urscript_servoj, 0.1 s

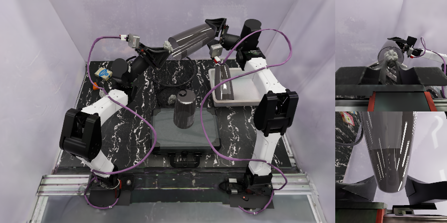R joints 6 120 112 8 -62 -88, 572 -102 361, 36 93 -2, 3 1 100, 77. L joints -17 95 65 56 30 -32, 440 66 369, 61 -70 37, -79 -53 30, 26. Camera -124 31 855, 50 3 -86, 3 -100 -2
servoj([0.1108, 2.0997, 1.9557, 0.1356, -1.0824, -1.5446]) # right
rq_move(41) # right
servoj([-0.2935, 1.6576, 1.1347, 0.9696, 0.5202, -0.5567]) # left
rq_move(182) # left

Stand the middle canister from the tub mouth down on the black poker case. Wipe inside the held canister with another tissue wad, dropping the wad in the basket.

servoj([0.1137, 2.1091, 1.9637, 0.1420, -1.0800, -1.5416]) # right
rq_move(157) # right
servoj([-0.2923, 1.6661, 1.1385, 0.9767, 0.5186, -0.5668]) # left
rq_move(255) # left
